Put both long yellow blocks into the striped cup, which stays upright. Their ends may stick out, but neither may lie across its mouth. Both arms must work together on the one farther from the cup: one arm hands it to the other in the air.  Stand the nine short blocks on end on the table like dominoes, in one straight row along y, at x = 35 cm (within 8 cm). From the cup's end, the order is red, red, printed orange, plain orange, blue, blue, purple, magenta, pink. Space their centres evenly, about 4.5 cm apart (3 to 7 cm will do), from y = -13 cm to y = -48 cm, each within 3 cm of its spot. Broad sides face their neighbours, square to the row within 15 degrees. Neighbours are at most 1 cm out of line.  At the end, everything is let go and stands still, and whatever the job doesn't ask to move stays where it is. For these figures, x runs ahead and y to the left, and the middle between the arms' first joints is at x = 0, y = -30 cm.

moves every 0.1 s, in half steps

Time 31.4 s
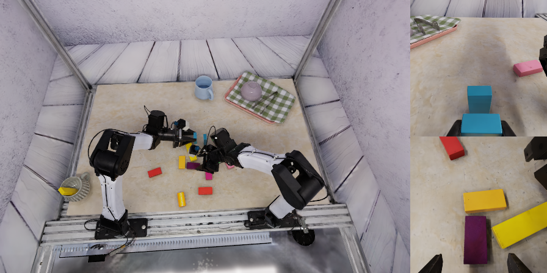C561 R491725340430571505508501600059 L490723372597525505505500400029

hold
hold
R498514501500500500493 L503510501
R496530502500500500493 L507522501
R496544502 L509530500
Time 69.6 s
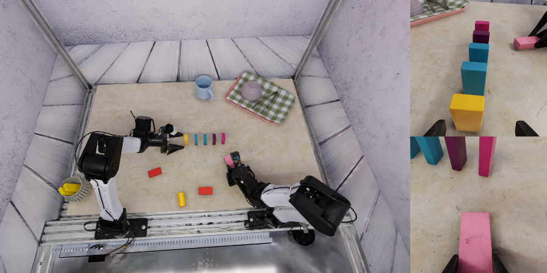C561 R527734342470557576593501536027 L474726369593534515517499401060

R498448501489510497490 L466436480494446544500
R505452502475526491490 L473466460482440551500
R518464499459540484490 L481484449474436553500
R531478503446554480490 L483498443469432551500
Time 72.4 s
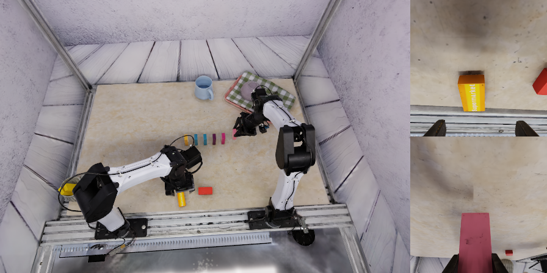C561 R533721376446584499509505400027 L475728306507597476599497516060

R492506490491506512490 L486498496497494506500
R494502489492502507490 L488498495497496504500
R495504487491502505490 L489498497
R496504484491500505490 L494498497
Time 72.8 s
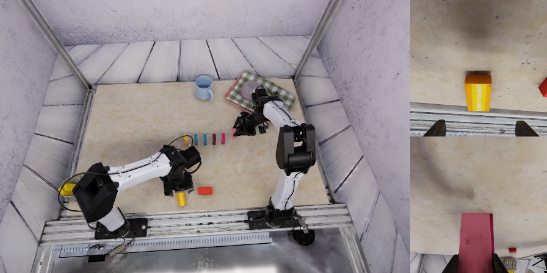C561 R533721377444583501506505400027 L473728306505597475598500519060

R497504481489500506490 L499496498
R498504483490500503490
R499504485492500502490
R500504488494500501490
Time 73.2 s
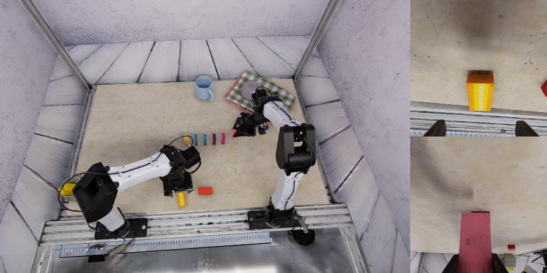C561 R532721376442582499506503400027 L473728306505597475598500519060

R500504491
R500504496
hold
hold
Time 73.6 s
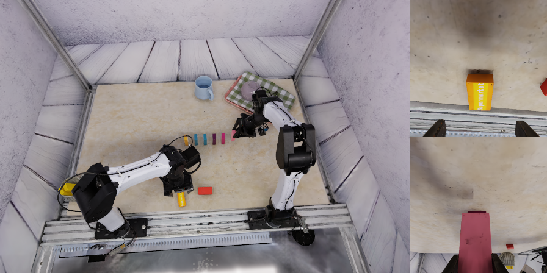C561 R532722375442582498506502400027 L473728306505597475598500519060

hold
hold
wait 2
R497512499 L499516503500500500492
R493524499 L499532503501500502492
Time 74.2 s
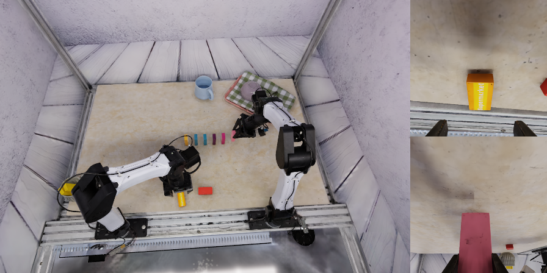C561 R532722375442582498506501400027 L473728306505597475598500519057

R491530500 L500546504501500502495
R492530507 L504552507
R492520511 L505554509
R493512513 L505552509
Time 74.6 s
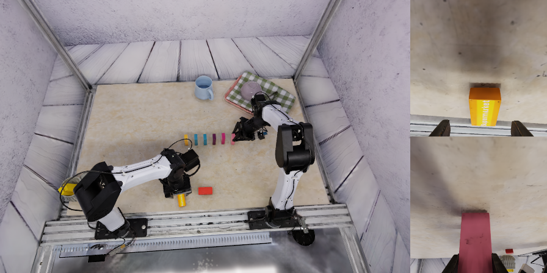C561 R532727373442582496505498400027 L472733305505597475598500519052

R493506513 L506542511
R494502510 L508534510
R493502508 L505526509
R495502507 L504522507
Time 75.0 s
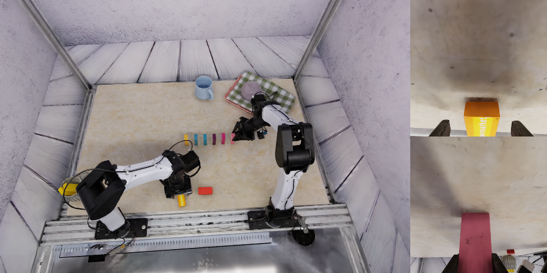C561 R532728374442581497505500400027 L473737306506597476598499519052

R495502507 L501518506
R496502505 L500518504
R496502505 L500516504
R497502504 L499516503
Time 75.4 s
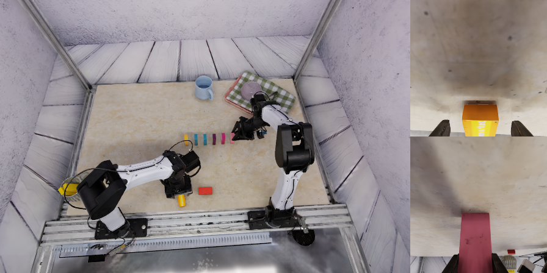C561 R532728375442581498505501400027 L473737306506597476598499519052

L499514503
L499508503
L499504503
hold
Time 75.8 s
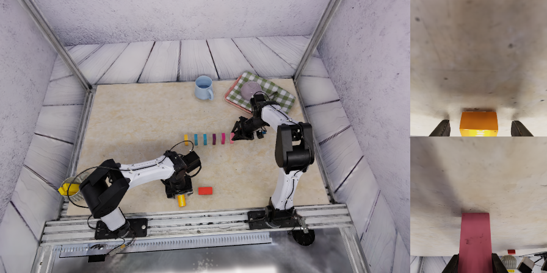C561 R531728375442581498505501400027 L473739306505597475598499519052

hold
hold
R501502502500500500533 L497500499498498501467
R500502500500500500533 L498500501498498501467
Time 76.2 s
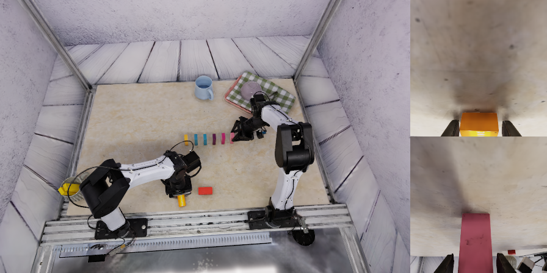C561 R531728375442581498505501400048 L473739306505597475598500519032

R500500500500500500521 L498500501498500501483
L499500498498500501492
R500496500 L499500498500500500492
R500496500 L499500498500500500492
R508478498500496500500
R515462499500492500500
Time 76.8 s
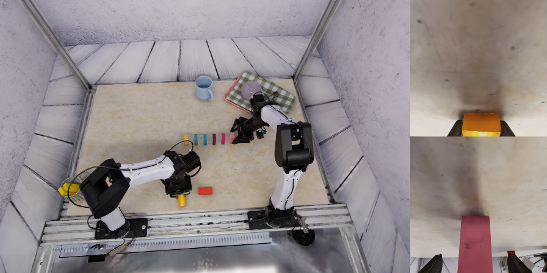C561 R532728374442581497506500400059 L473739306505597475598500519028

R530436500501490493500 L499478498
R541418500503490485500 L499456498
R557422496502494474500 L498436505513514502490
R566430487500496466500 L501418515526528502490
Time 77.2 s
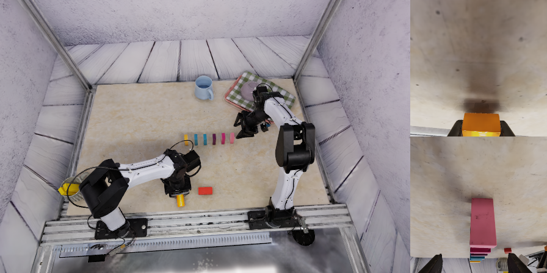C561 R536719377448586496510502400059 L472736306502597475598502518028

R564442483500498466500 L500414534543544499490
R559448483502498467500 L494420544552556499490
R549456485503498473500 L490434560557562496490
R537460489505500479500 L488442573561566494490
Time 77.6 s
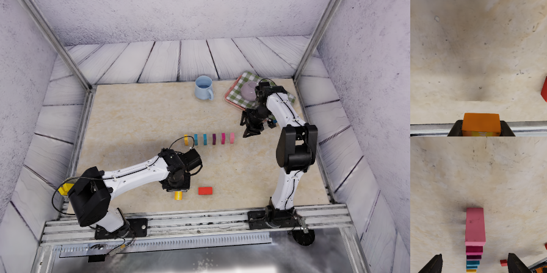C561 R542716376460592495511499401059 L471727311500600493600500499028

R527464495505500488500 L490452585563568490490
R519466497506500494500 L494460592565570485490
R512468498507500496500 L497466602565570481490
R511468499508500498500 L504466612566570475490
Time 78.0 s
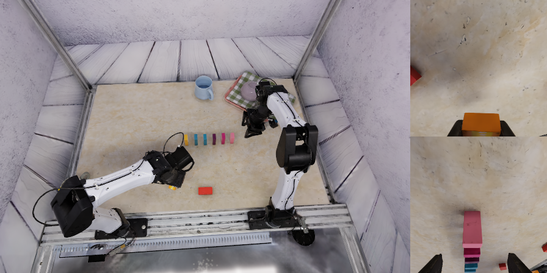C561 R544715375464593494511498401059 L466724323508598519594499465028

R511468499508500498500 L512462617567572468490
R509468500508500498500 L521460618567574464490
R509470500506500499500 L528456617565576456490
R505480502 L536452615564578451490
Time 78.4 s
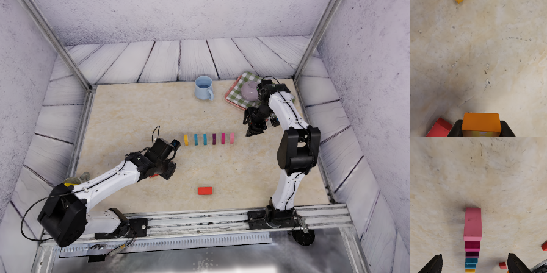C561 R545711375465594497511501401059 L462726338527590534581498442028

R503494501 L541448612564580447490
L546444609564582442490
R500504500 L546450605562584439490
R500504500 L544452597559586438490
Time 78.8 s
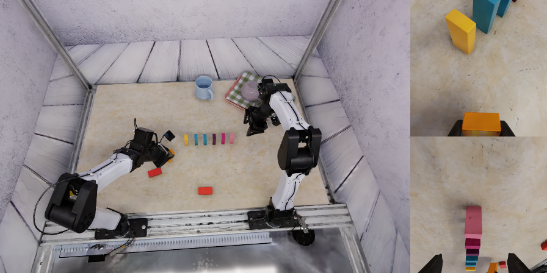C561 R545710375465594497511501401059 L461727353553576537564492424028

R500504500 L543448586557582437490
R500504500 L543434583558580434490
R500504500 L537434571553570439490
L529442553546564443490
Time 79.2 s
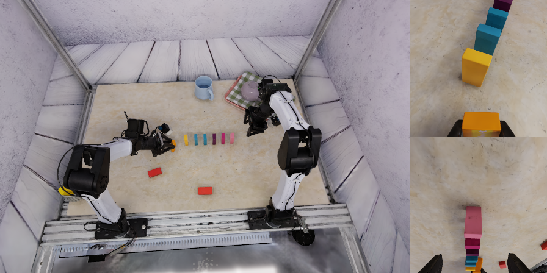C561 R545710375465594497511501401059 L463729366581554524536488407028

R500504500 L525450534541554450490
L521454522535548456490
L517460511526538465490
L513462507523530471490
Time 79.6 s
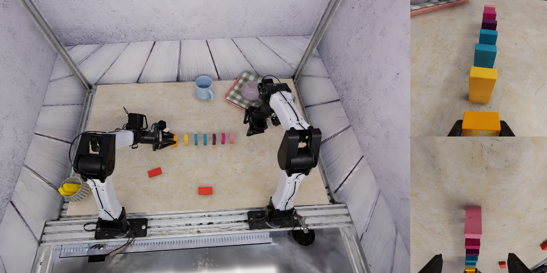C561 R545710375465594497511501401059 L466728371593535510514493401028

L510464501518520479490
L508466498515514482490
L507468501515510485490
L506470503514508488490
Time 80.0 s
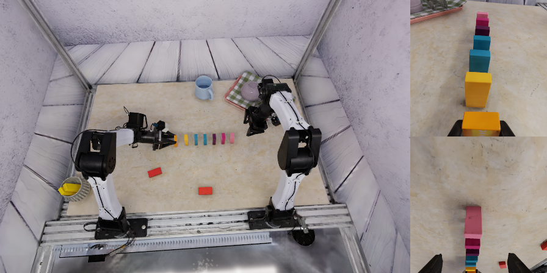C561 R545710375465594497511501401059 L466727371595532507509494401028

L507472505515508490490
L506476506513506491490
L504480507511504494490
L503488505507502496490
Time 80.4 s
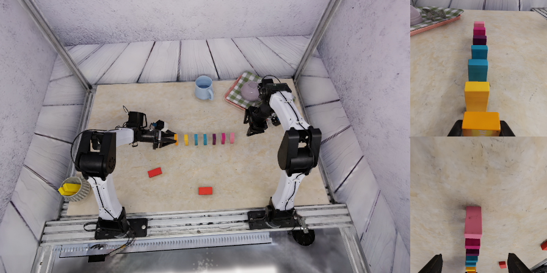C561 R545710375465594497511501401059 L467724371596527506506499400028

L500494504
hold
hold
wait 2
L503512501
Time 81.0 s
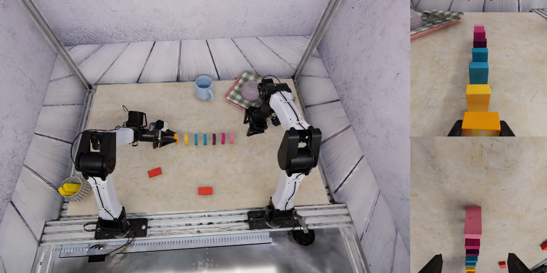C561 R545711375465594497511501401059 L467723371596526506506500400028

L507522501
L509532500
L509538495
L507536492494500501490
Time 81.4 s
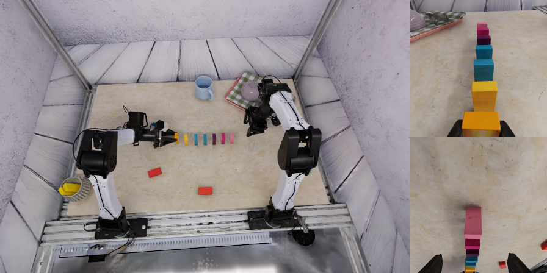C561 R545711375465594497511501401059 L467725373597525507506504400028

L506532490492500502490
L503526489492500502490
L505520488492500502490
L505516488494500501490
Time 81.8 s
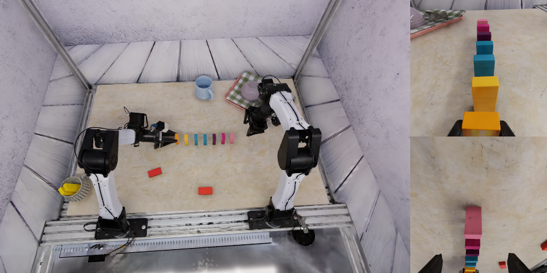C561 R545711375465594497511501401059 L467727373597525507506503400028

L505516488494500501490
L502516487492500502490
L504518486490500503490
L502516487490500503490
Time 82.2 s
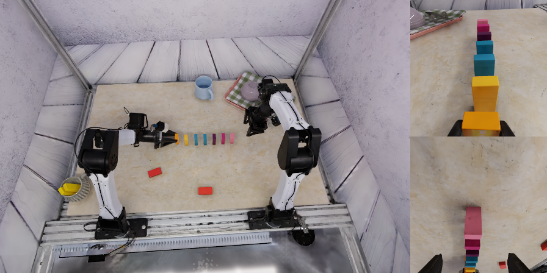C561 R545711375465594497511501401059 L467728373597525507506504400028

L503514489492500502490
L502510492494500501490
L503506496
L502504499
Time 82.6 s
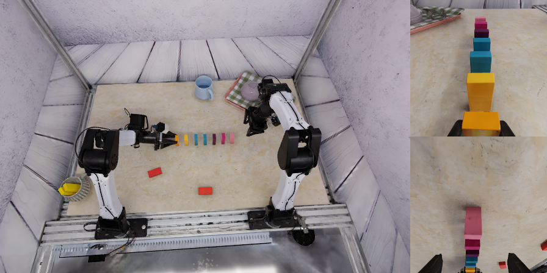C561 R545711375465594497511501401059 L468729372597525506506501400028

hold
hold
hold
L500502500501498502533
L500502500501498502533
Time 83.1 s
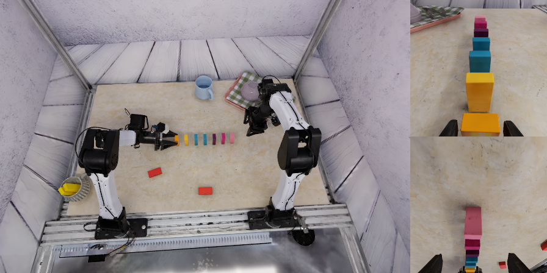C561 R545711375465594497511501401059 L468729372596526506506500400039

L500502500501500502521
L499494507
L499494507
L499492507
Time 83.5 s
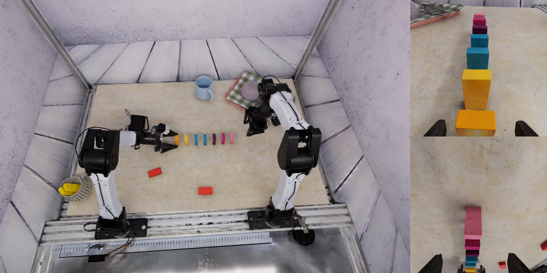C561 R545711375465594497511501401059 L468730371596527506506498400060

L481480508504494500500
L463468504504488500500
L461452499502490508500
L460434494502492517500
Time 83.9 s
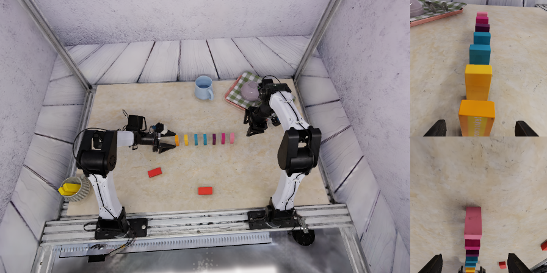C561 R545711375465594497511501401059 L465730371596528508509497400060

L480410477502496538500
L498398455502500554500
L524410423497502570500
L547432399490504578500
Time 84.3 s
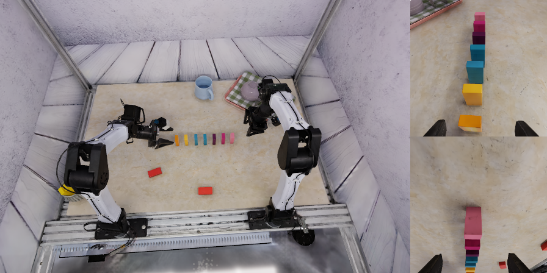C561 R545711375465594497511501401059 L464715368588547511510504401060

L563468381485502586500
L562492380482494587500
L556508382485488590500
L554512391490484590500
